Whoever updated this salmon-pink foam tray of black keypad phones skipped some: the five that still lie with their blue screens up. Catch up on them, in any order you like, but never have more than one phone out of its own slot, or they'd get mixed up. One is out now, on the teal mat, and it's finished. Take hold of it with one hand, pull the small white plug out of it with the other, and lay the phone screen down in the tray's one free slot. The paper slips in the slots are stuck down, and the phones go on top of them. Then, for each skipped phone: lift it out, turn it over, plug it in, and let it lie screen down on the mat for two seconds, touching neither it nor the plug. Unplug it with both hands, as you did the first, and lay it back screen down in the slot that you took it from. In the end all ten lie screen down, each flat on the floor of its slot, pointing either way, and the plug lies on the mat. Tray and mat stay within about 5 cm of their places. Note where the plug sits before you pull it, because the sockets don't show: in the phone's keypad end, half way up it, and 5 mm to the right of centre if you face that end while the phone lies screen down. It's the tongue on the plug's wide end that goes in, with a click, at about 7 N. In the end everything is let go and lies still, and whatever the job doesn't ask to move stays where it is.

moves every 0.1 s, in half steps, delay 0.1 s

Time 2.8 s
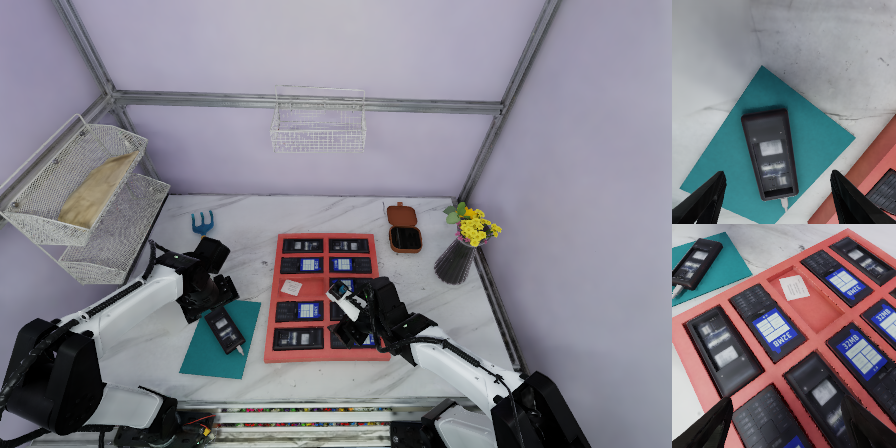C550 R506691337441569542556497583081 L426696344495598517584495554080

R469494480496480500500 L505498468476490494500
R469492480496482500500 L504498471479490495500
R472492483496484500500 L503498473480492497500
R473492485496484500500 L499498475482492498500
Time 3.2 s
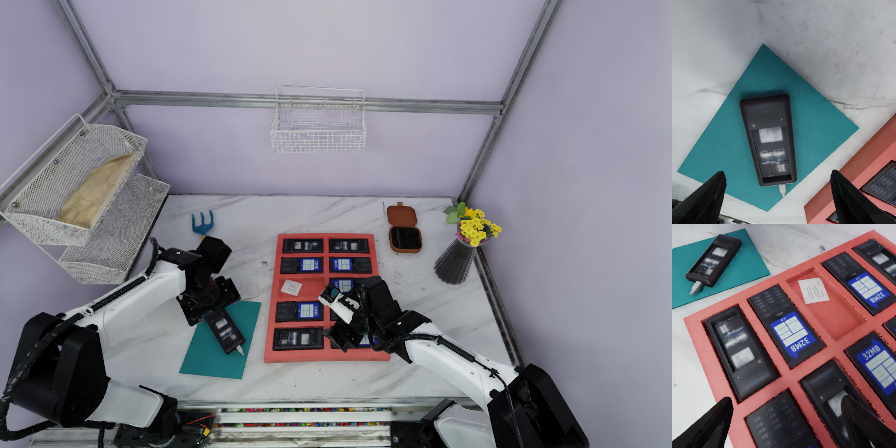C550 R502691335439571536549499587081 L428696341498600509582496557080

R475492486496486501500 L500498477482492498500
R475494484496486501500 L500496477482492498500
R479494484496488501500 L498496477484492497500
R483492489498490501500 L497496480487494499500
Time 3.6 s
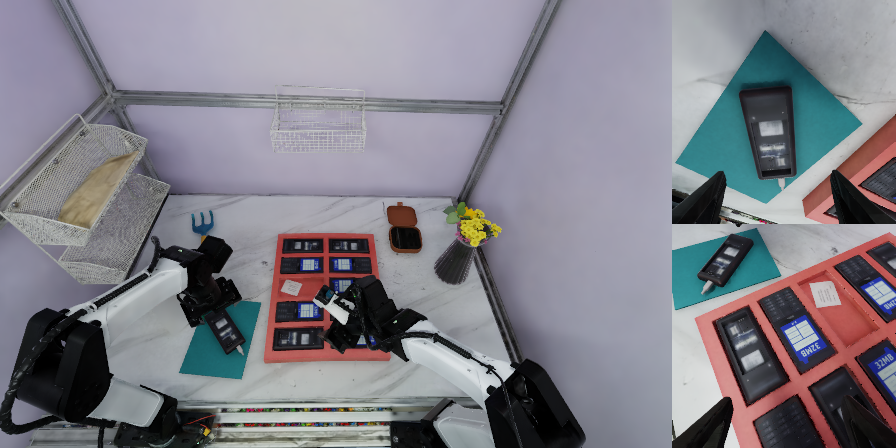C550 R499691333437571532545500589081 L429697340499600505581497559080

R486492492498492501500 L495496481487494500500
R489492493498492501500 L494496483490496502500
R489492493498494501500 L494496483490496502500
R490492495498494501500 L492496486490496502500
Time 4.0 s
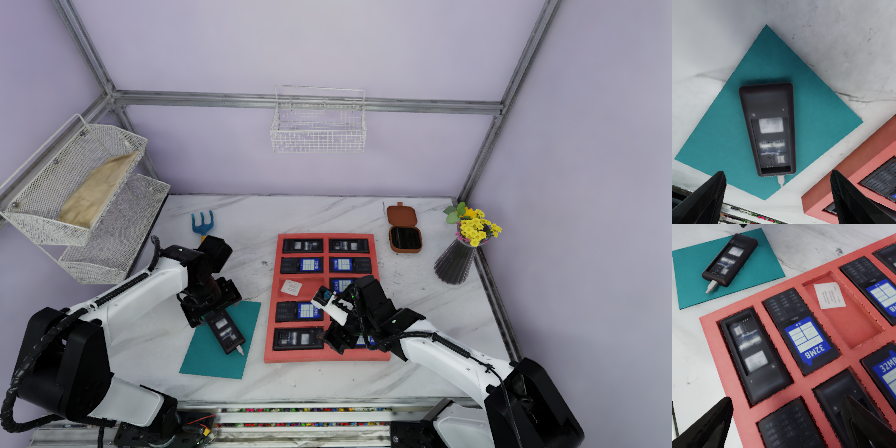C550 R499691333437571531544500590081 L429697339500600504580498559080

R492494495 L493496488492498501500
R496498495 L496498491494498502500
L497500493
hold
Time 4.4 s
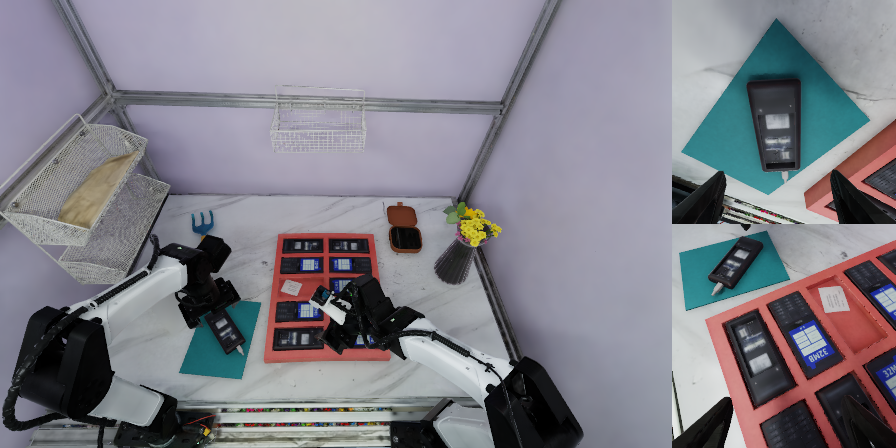C550 R498690332436571529542501591081 L428696338500600500579500561080

hold
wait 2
L503512501500500500500
L504526499500498500500
L504540499500496500500
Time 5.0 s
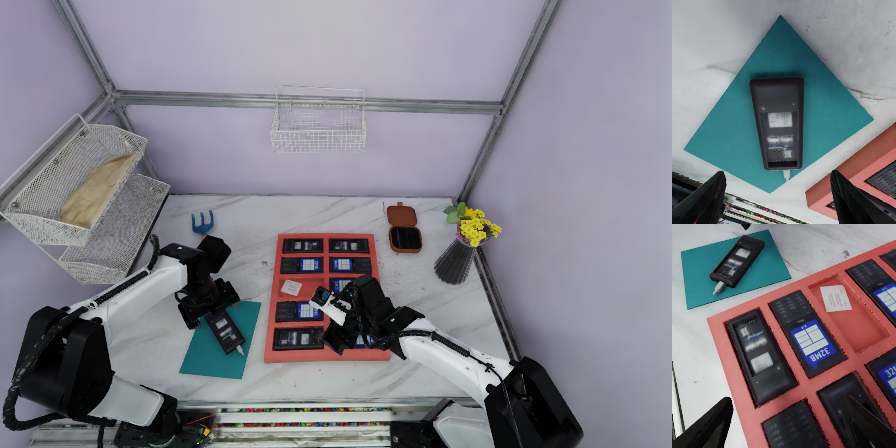C550 R498690332436571528541501591081 L428696337499600499579501561080

L502554495500494500500
L502558495500492500500
L506554498502494499500
L505538502504496499500
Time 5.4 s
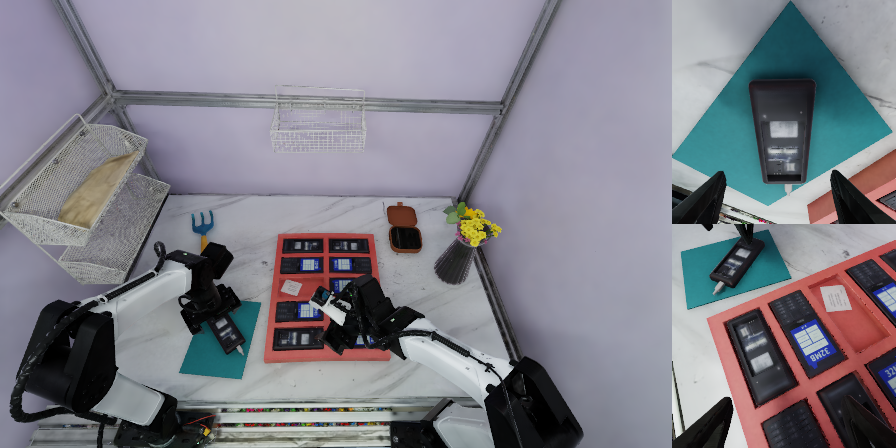C550 R498690332436571528541501591081 L428703336499600497577503564080

L506534504506498498500
L505532502
L506532498
L505530496
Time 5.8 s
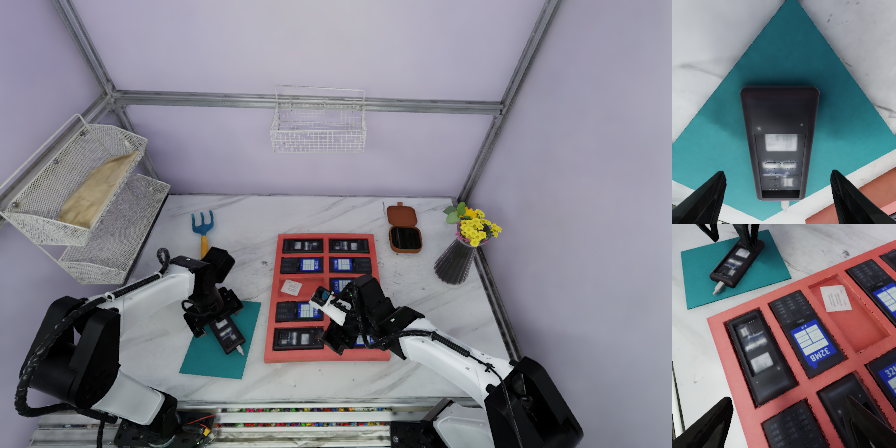C550 R498690332436571528541501591081 L428707337499600499576501565080

L504528499
L503528497
L503528497
L502530495
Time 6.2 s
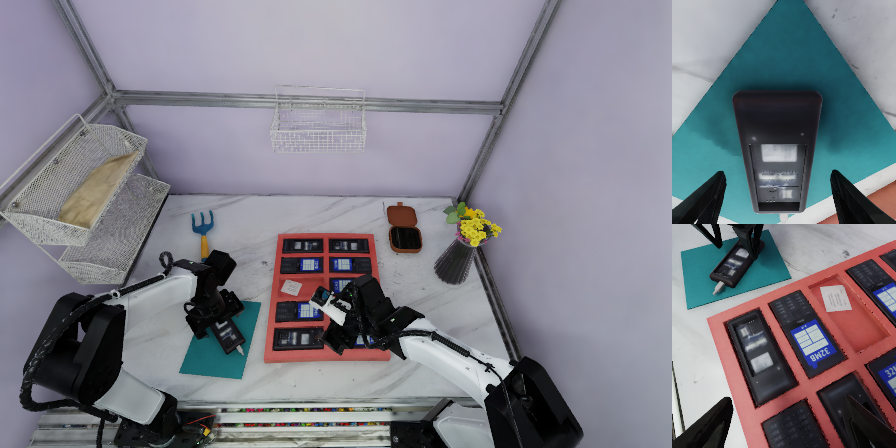C550 R498690332436571528541501591081 L428710337499600499576501565080

L502524495
L502518495
L502512495
L502512493
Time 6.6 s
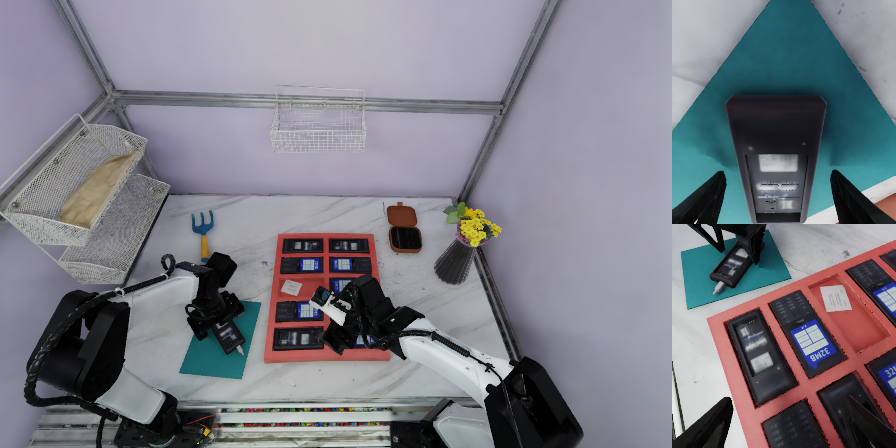C550 R498690332436571528541501591081 L428712337500600500576501565080

L501512491
L501512491
L502508493
L501504497
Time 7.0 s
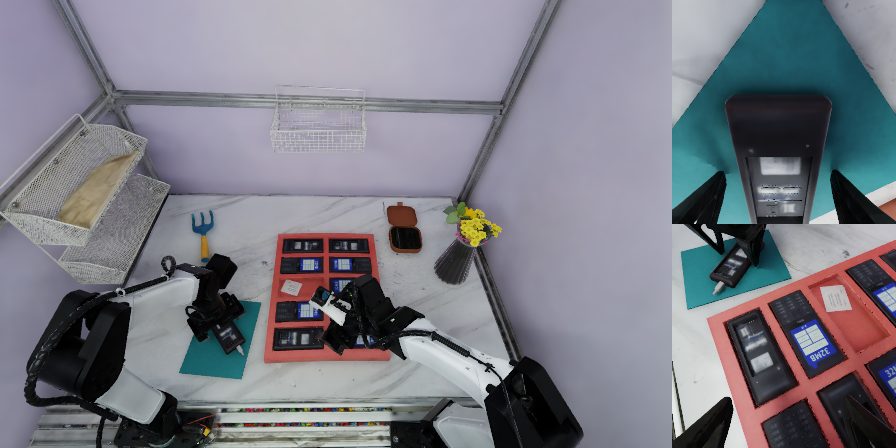C550 R498690332436571528541501591081 L428713336499600500576501565080

hold
hold
hold
hold
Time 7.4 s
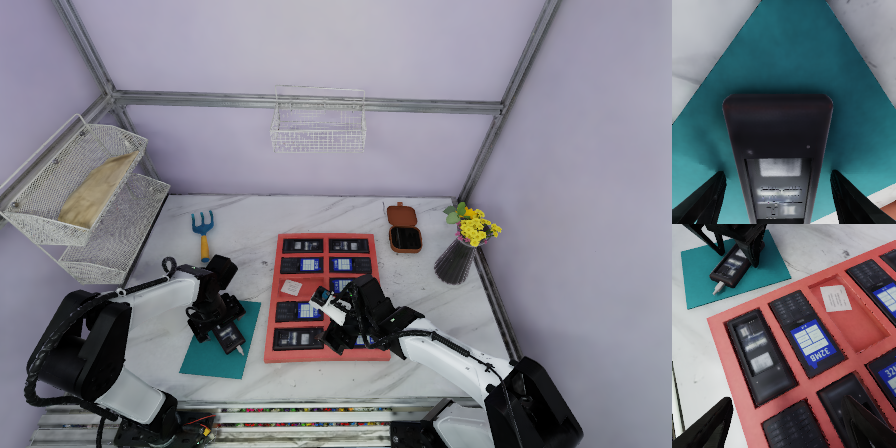C550 R498690332436571528541501591081 L428713336500600500576500565080

hold
L500500500500498500460
L500500500498498501460
L500500500500498500479
L499500498498500501486
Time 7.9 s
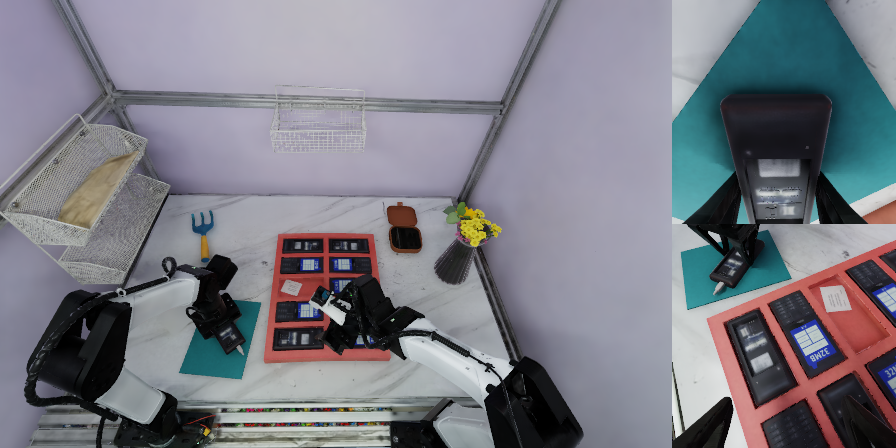C550 R497690332436571528541501591081 L428713336500600500576500565054

L499498498498500501486
L499500498498500501486
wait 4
L500492496
L501484491
L503480475
L507476461
L506476466
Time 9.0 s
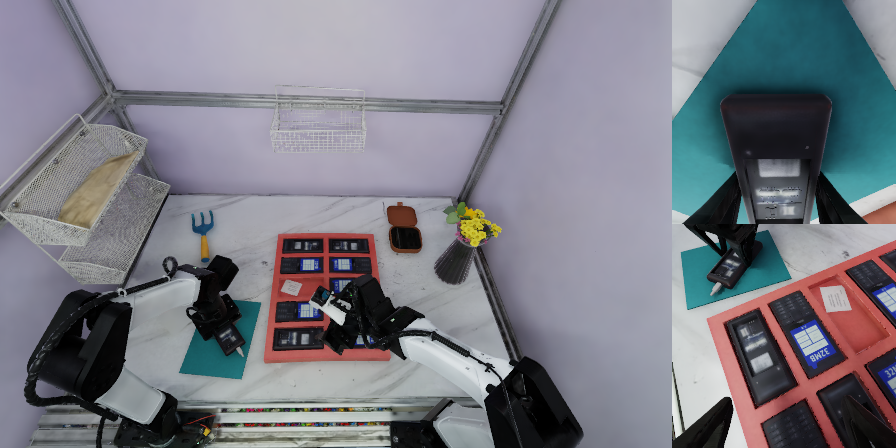C550 R497690332436571528541501591081 L429713335499600498576502565054

L504482464
L503488469
L503492467
L505490473
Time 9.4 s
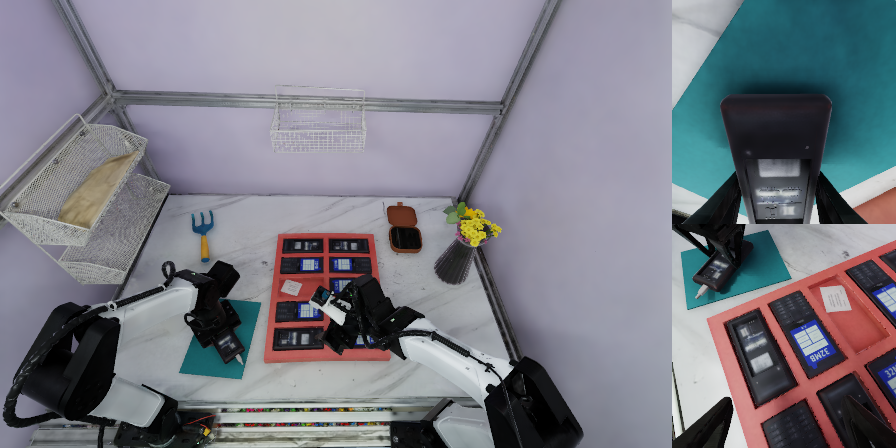C550 R497690332436571528541501591081 L430711329499600497576503565054

L502490482506498498490
L501492491506518498490
L500494496506540498490
L499494498506580498490
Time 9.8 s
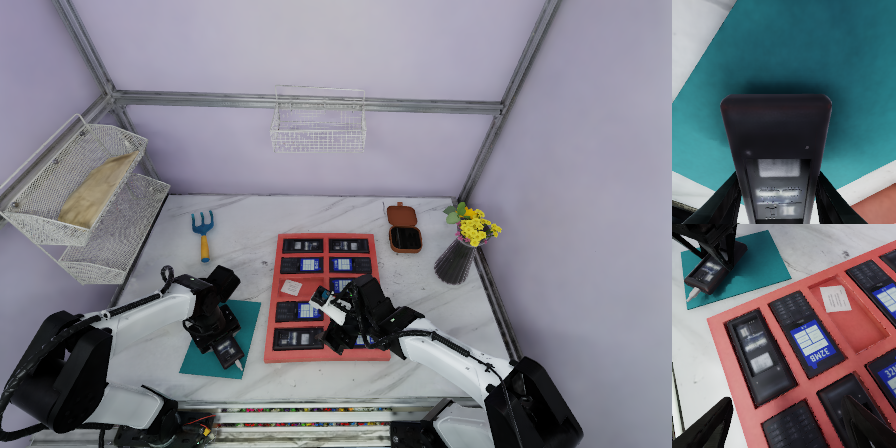C550 R497690332436571528541501591081 L430710326499600497578503563054

L500494500505612496490
L501494502505634496490
L501494502505644496490
L501494502505650496490
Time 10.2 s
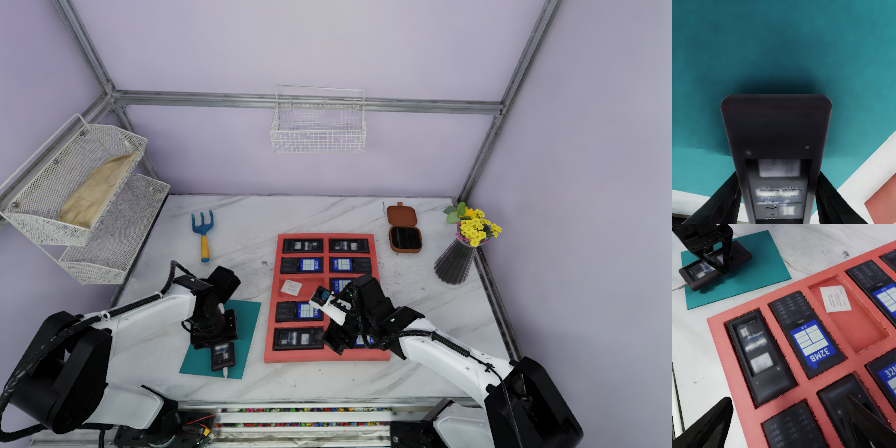C550 R497690332436571528541501591081 L430711326499600497598502520054

L501494502505652496490
L501494502505654496490
L501494502505656496490
L501494502505656496490
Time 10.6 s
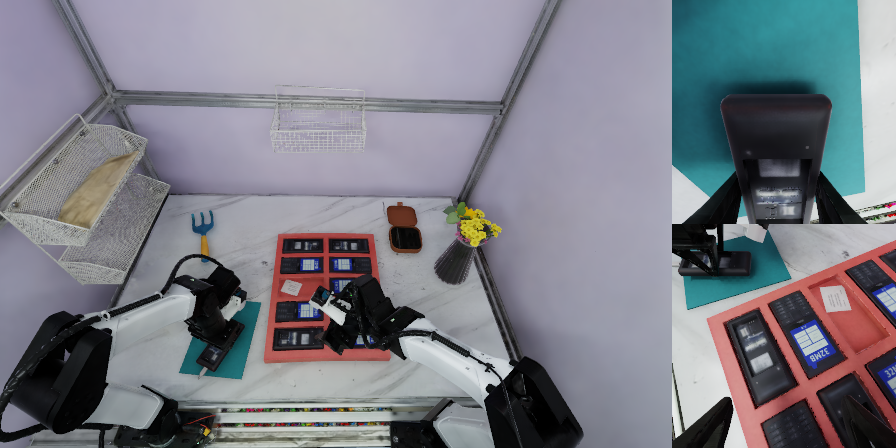C550 R497690332436571528541501591081 L430711326499600497588499452054

L500494504505656496490
L500494504505656496490
L500494504505656496490
L500494504505636496490
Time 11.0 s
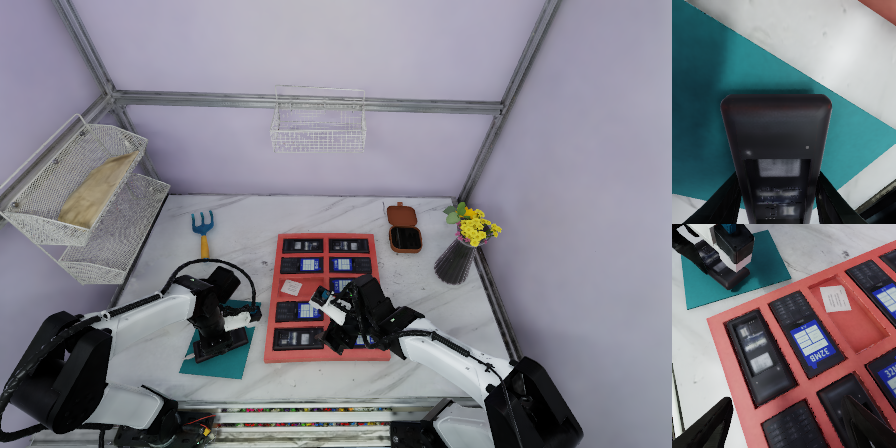C550 R497690332436571528541501591081 L430711326499600497534497406054

L500494504506614498490
L500500504506578498490
L500506504506548498490
L501506504506526498490
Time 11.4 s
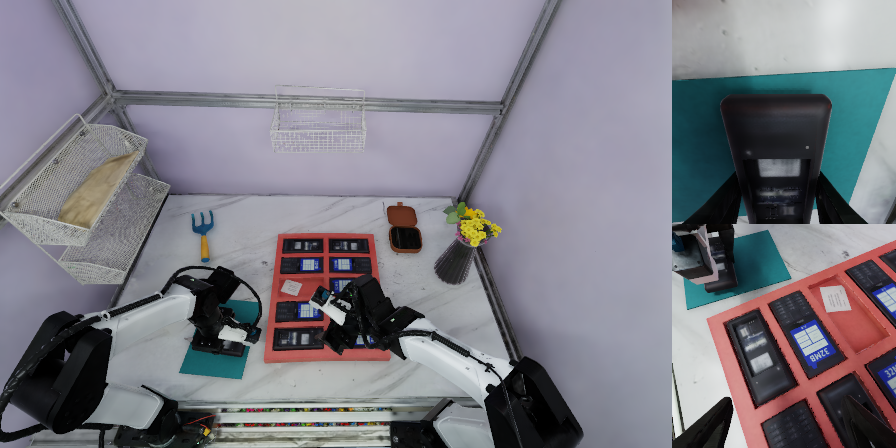C550 R497690332436571528541501591081 L430711326499600496485496401054

L502510506507516497490
L504514509507510497490
L504512509507508497490
L504508509507506497490
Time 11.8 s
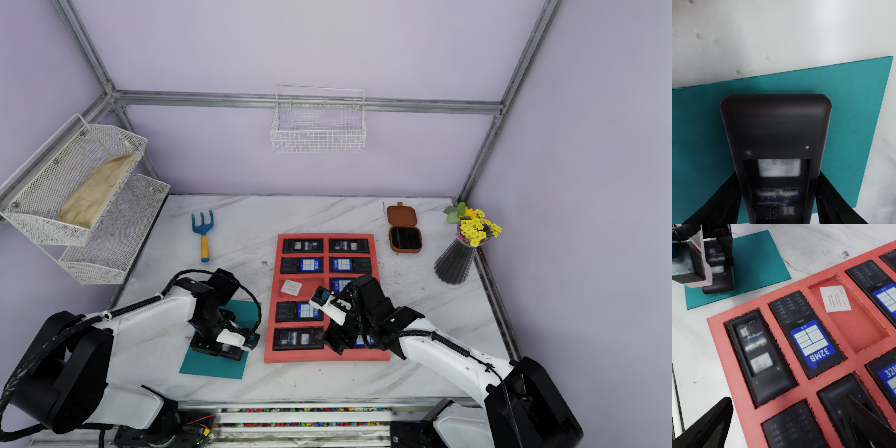C550 R497690332436571528541501591081 L430712325498600496478496402054

L504504509507506497490
L504502509506506498490
L503502507506506498490
L503500507506504498490
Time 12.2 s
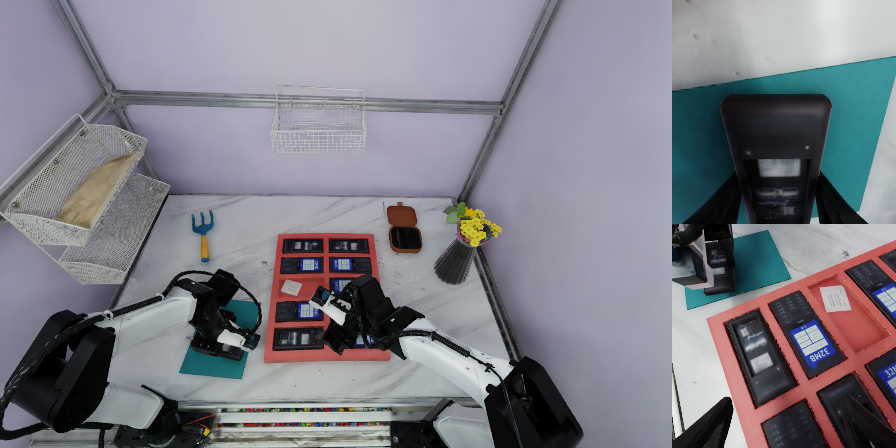C550 R497690332436571528541501591081 L430713325499600497478497403054

L502500506506504498490
L502500506
L501498504
L501498504
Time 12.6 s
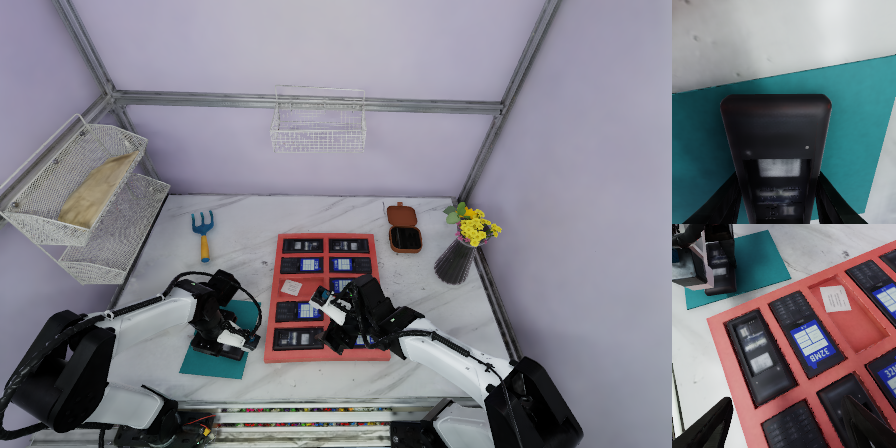C550 R497690332436571528541501591081 L430713326499600498476498403054

hold
hold
hold
hold
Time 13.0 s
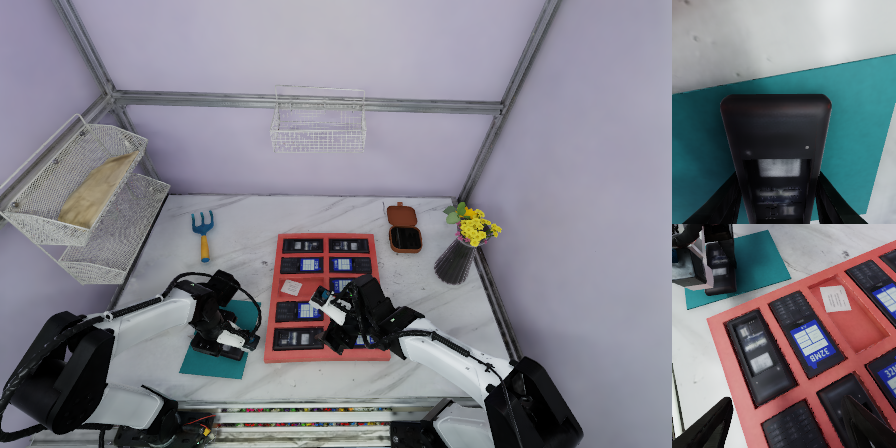C550 R497690332436571528541501591081 L430713326499600499475499403054

hold
hold
hold
L499498496498498501526
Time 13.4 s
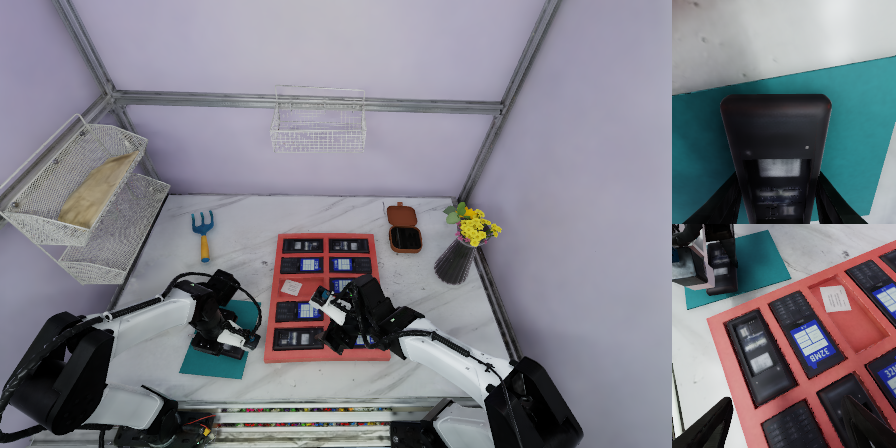C550 R497690332436571528541501591081 L431713327500600500475500403054

L499500496498498501526
L499500498498500501519
hold
hold
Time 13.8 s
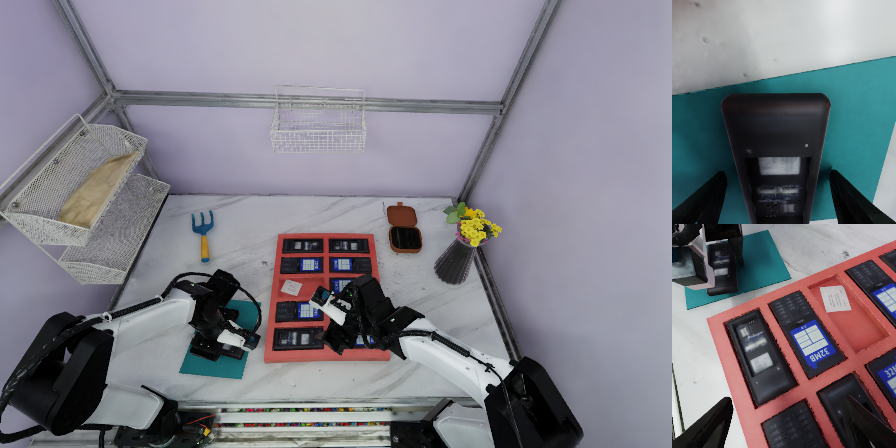C550 R497690332436571528541501591081 L431713327500600500475500403079

hold
hold
hold
L500490500
L500480500
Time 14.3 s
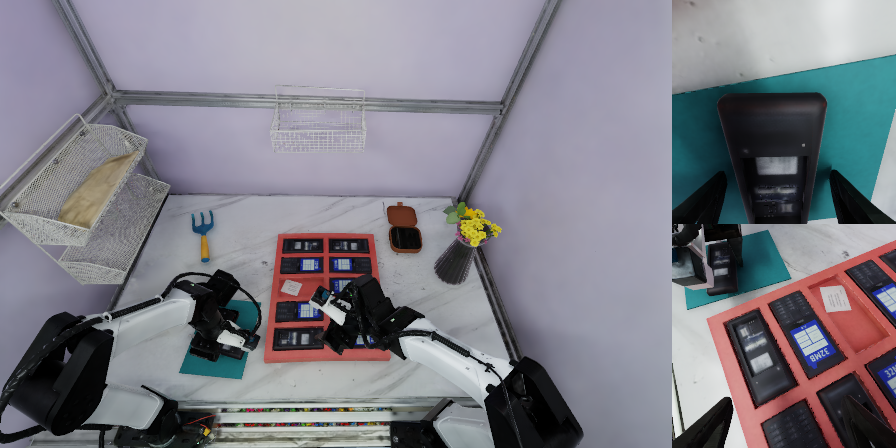C550 R497690332436571528541501591081 L430713326499600499475499403079

L501470502
L502460506
L494460507
L485462506
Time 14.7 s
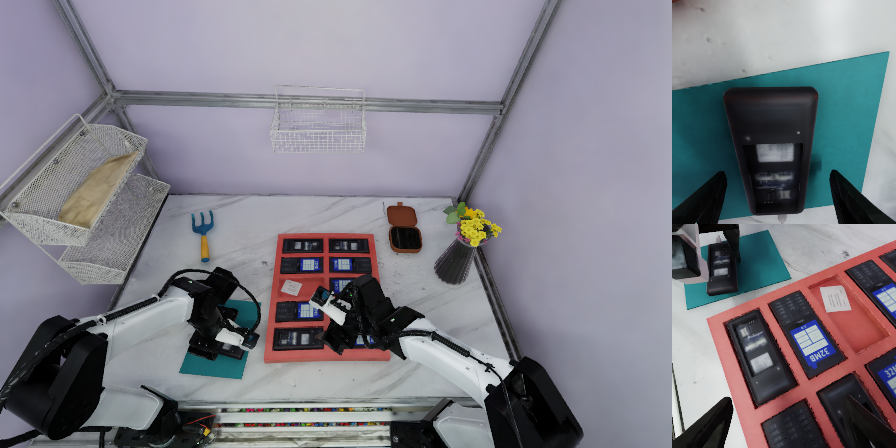C550 R497690332436571528541501591081 L430710326499600499475499403079

L464472507
L447480512
L430488513
L423492516
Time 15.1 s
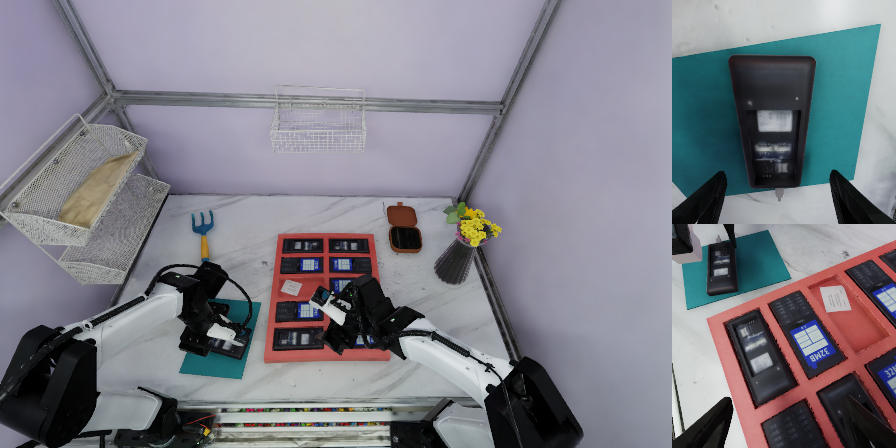C550 R497690332436571528541501591081 L424706327499600499478498402079

L425494517502508499500
L429496516502510499500
L457494512502490499500
L480494510502468499500
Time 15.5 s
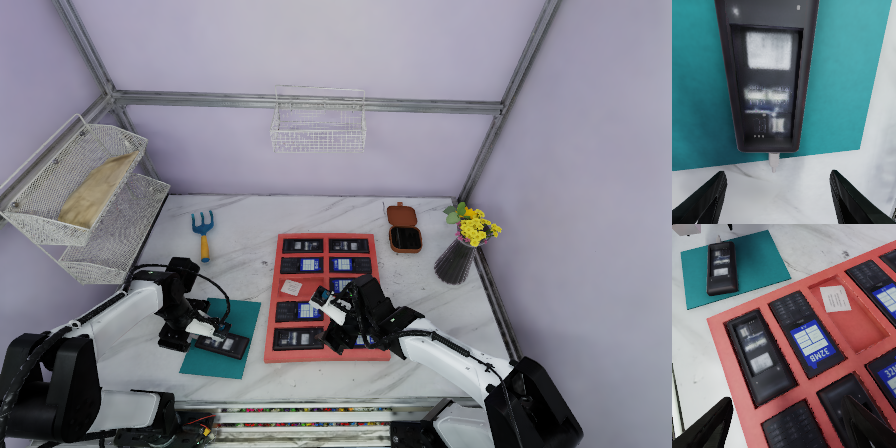C550 R497690332436571528541501591081 L412706329499600498481498402079

L495494508502426499500
L498496507502388499500
L500496506502360499500
L500496506502346499500
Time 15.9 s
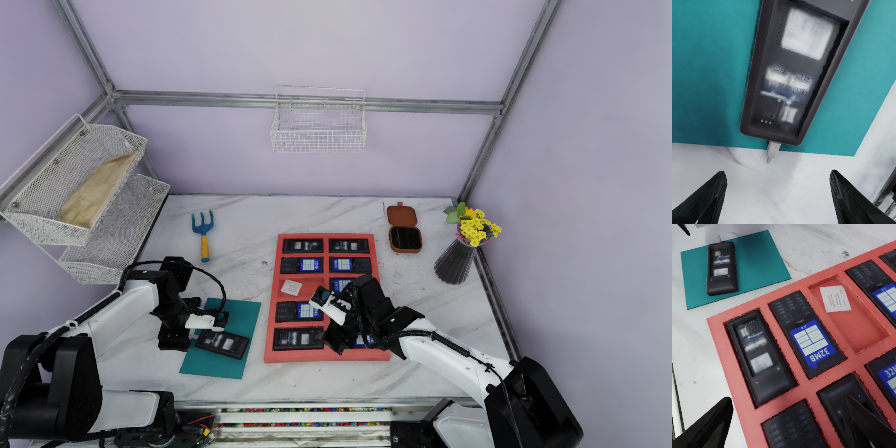C550 R497690332436571528541501591081 L411706329500600499514499401079

R472506494500496500500 L500496506502344499500
R443512485500492500500 L501496508502344499500
R441514486500494500500 L501496508502378499500
R435514492500496500500 L501496508502388499460
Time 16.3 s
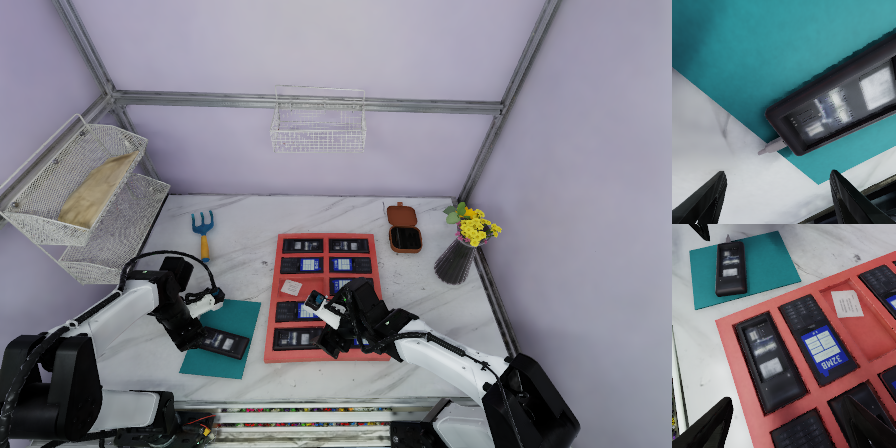C550 R493692329435572525537501593081 L411706329499600498575500434079

R428506502501498504500 L501496508502392499460
R417504501503496503500 L500496511502392499471
R411506497503496503500 L500496511503390501492
R411508497503498503500 L500496511504388500500
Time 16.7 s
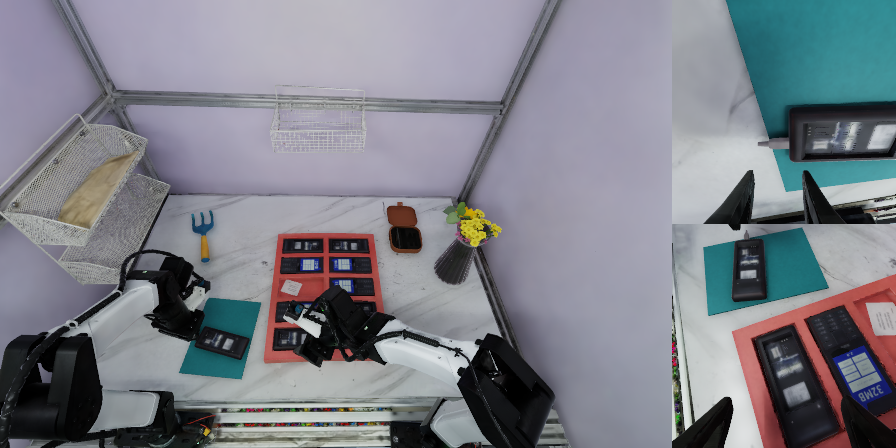C550 R482695325435573521532501595081 L410706329499600498598501479034

R411508497502498506500 L500498511504390500500
R409510498502498506500 L500498511504386500500
R408512499501496504500 L500498511503382501500
R414508498 L500498511504390500500
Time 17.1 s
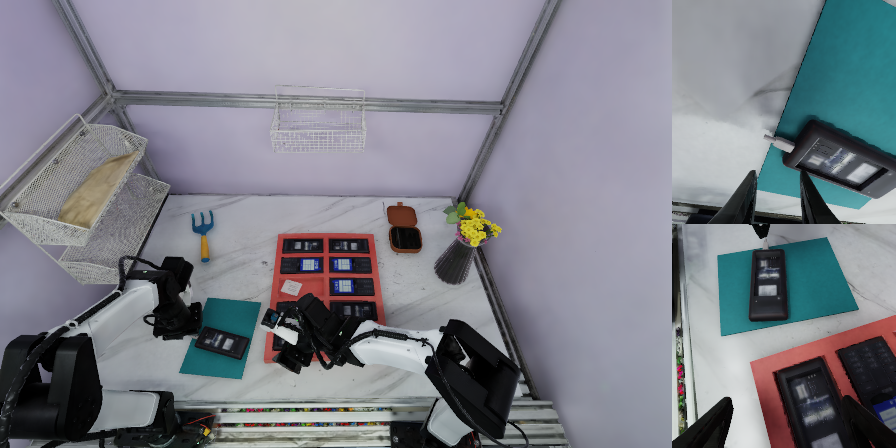C550 R469698322434573518527501596081 L410706329499600498595502531032

R415510502501498504500 L500498511504380500500
R423512506 L500498511503378501500
R435512509501500502500 L498498511503392501500
R445514512 L498498511503410501500
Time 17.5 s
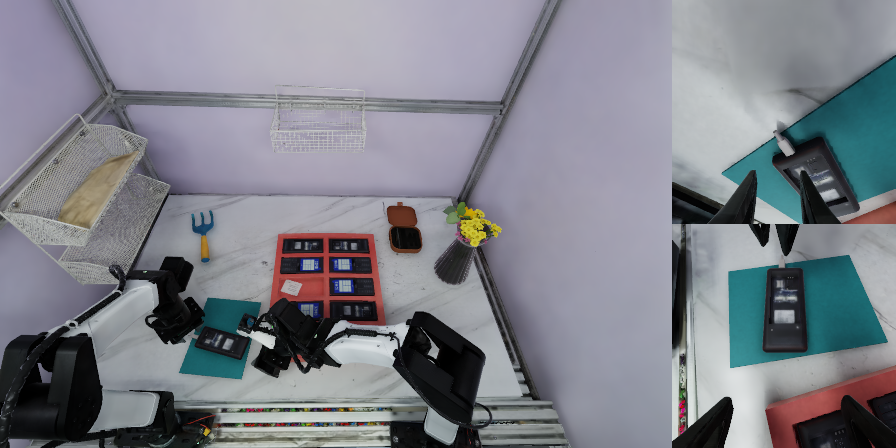C550 R456700320432572516524501597081 L411706328499600498565502576032

R453512516 L497498510503428501500
R455512517 L498498511503440501500
R463512514 L498498511504452500500
R470512511 L498498511504468500500
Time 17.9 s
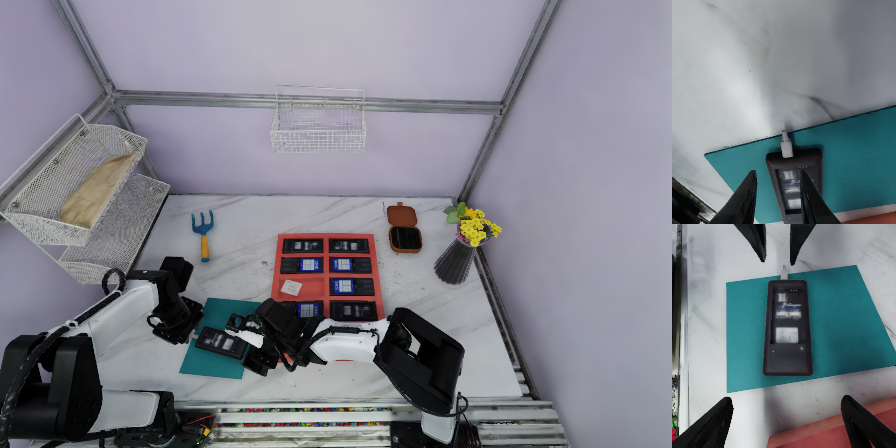C550 R450702321432572516523501597081 L411706328499600498535502594032

R473510512 L497498510503482501500
R473510512 L498498511503490501500
R473512512 L498498511503494501500
R474512510 L498498511
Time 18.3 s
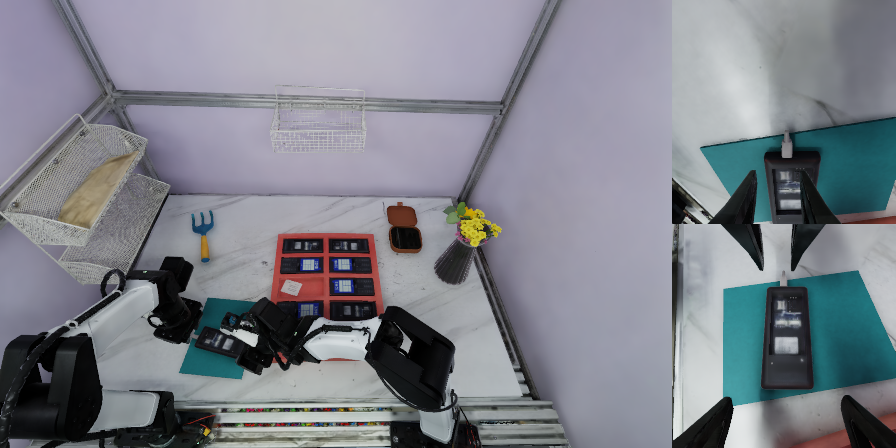C550 R447702322432572516523501597081 L411706328500600498526502596032

R478514508 L497498510
R482510509 L498500507
R488510507 L500500504
R489508506
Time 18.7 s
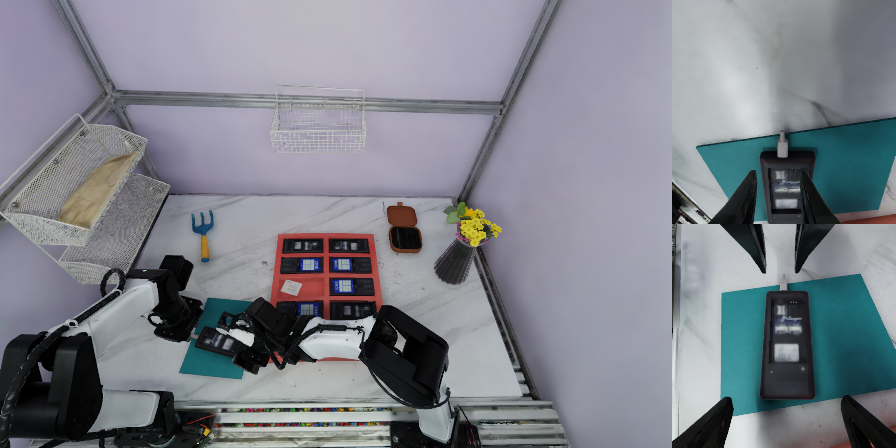C550 R445703323432572516523501597081 L411705329500600499525501597032

R489510506
R489510506
R493508505
R497504503
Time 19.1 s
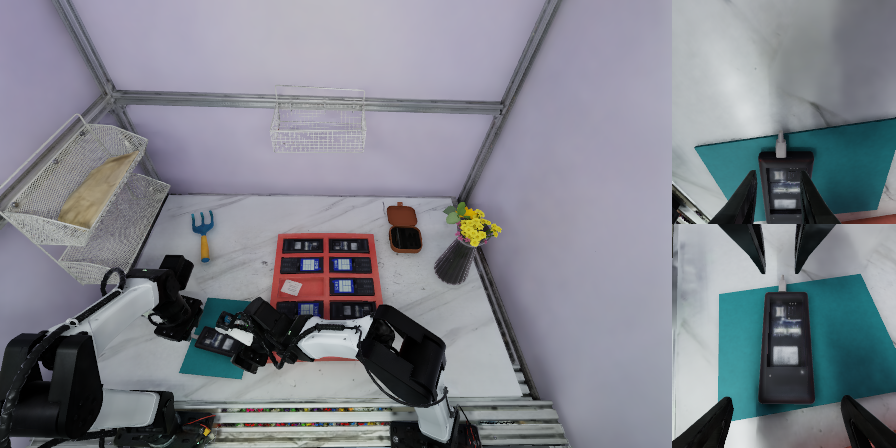C550 R444704323432572516524501597081 L411705330500600499525501597032

hold
R496498501
hold
hold
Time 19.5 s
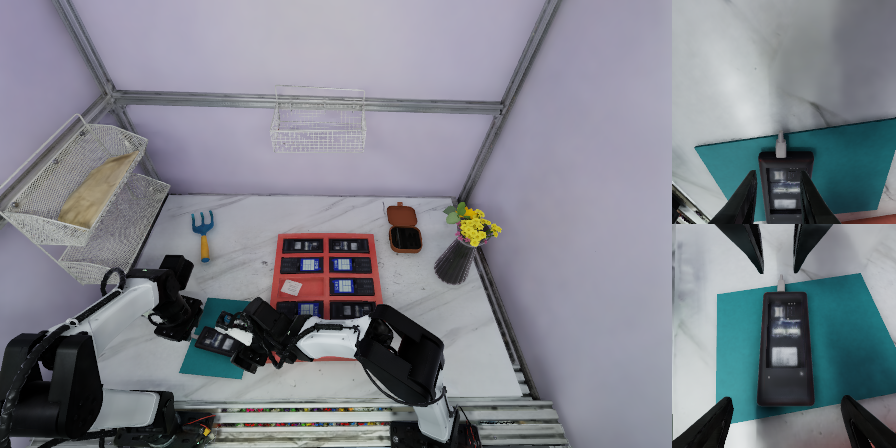C550 R444704323432572516524501597081 L411705330500600499525501597032

hold
hold
R490510502 L496508501504500509500
R480520503 L493514503506500521500
R482520503 L494514500505500519500
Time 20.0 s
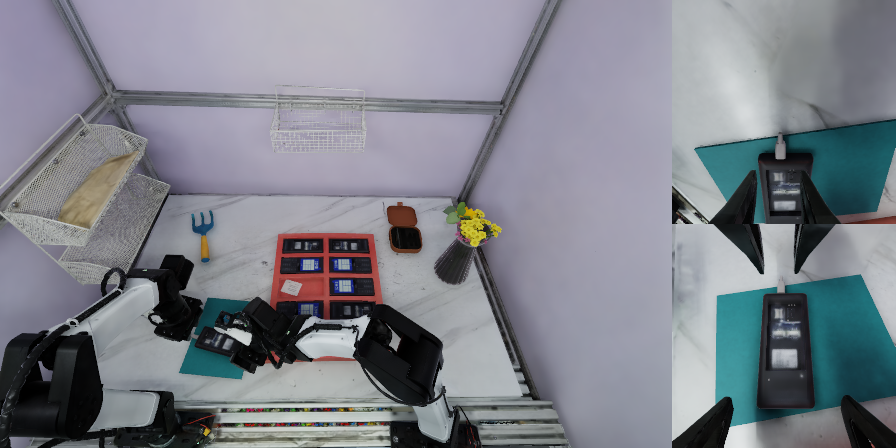C550 R443705324432572516524501597081 L410705330497600500525501597032

R486522503500502500500 L492522495504498522500
R489516504 L487524494503496525500
R487514505 L489526493503496525500
R489514504 L489526493504496522500
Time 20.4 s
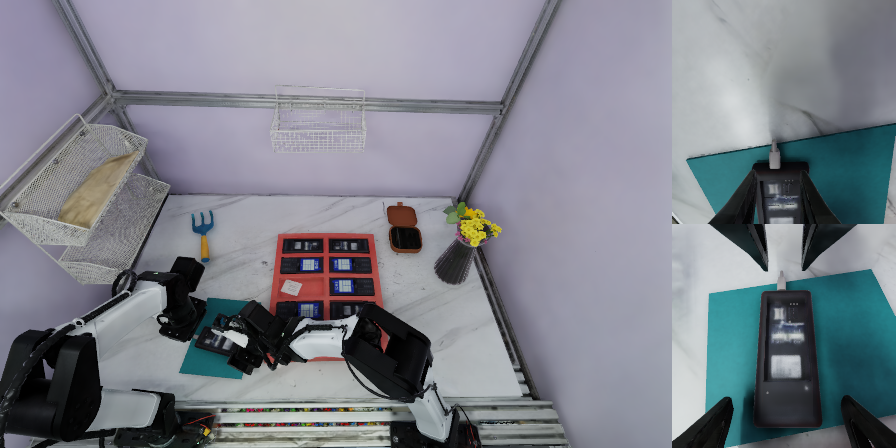C550 R440709324433572516525501597081 L410707331487599503526500597032

R493514503 L487526494503496520500
R494512502 L489526493503496518500
R496506501 L491526493501496515500
L492526490502496510500
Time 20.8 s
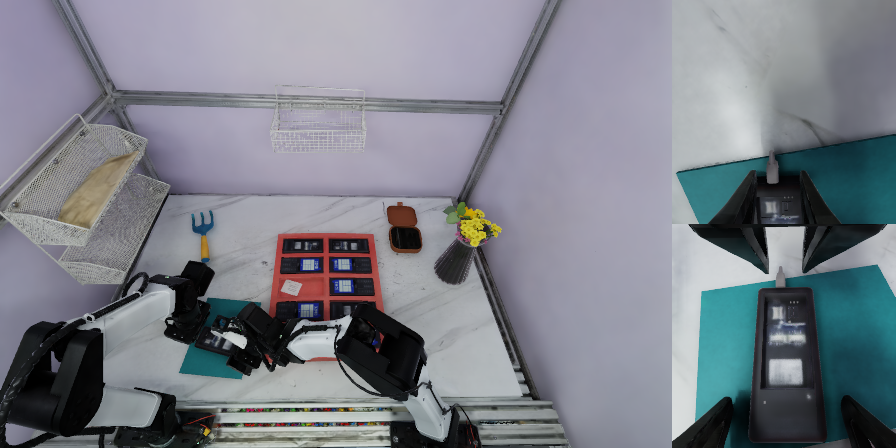C550 R439711324433572517525501597081 L410710332478597506526500597032

L492522490500498506500
L494516489
L496512491
L496510489
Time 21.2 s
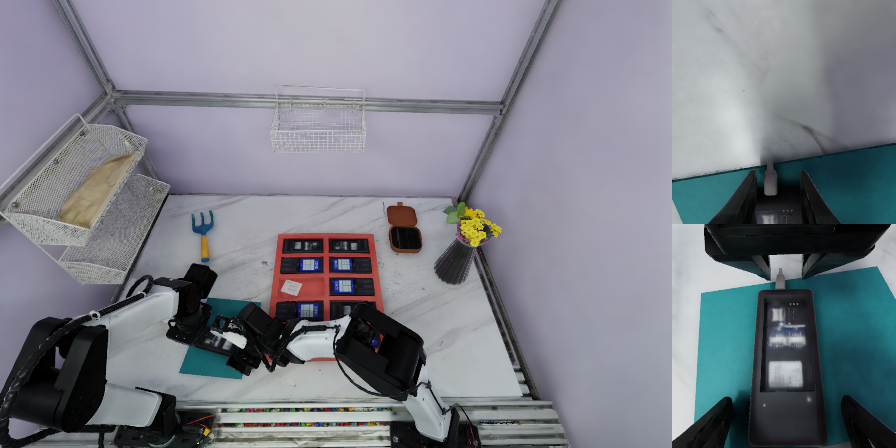C550 R439711324432572517525501597081 L409711332476597507525499597032

L497510486
L496510484
L497508486
L497506493
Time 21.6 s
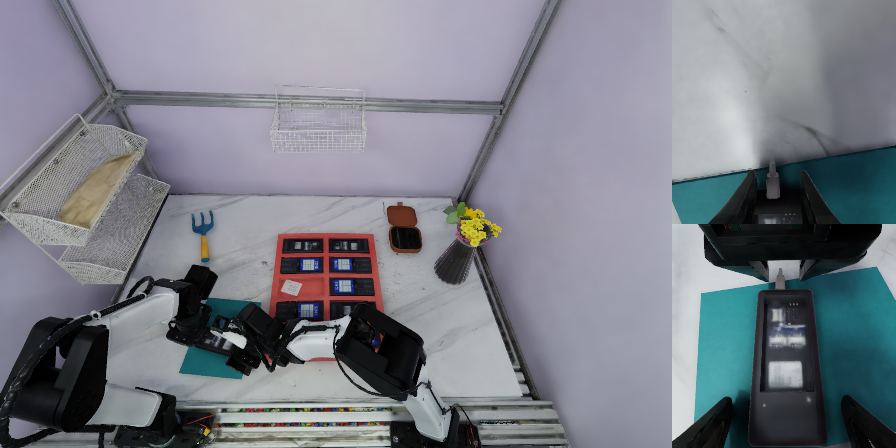C550 R439711324432572517525501597081 L409712331475597506525500597032

L499502496
hold
hold
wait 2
R502502499500500500460 L500500500500500500468
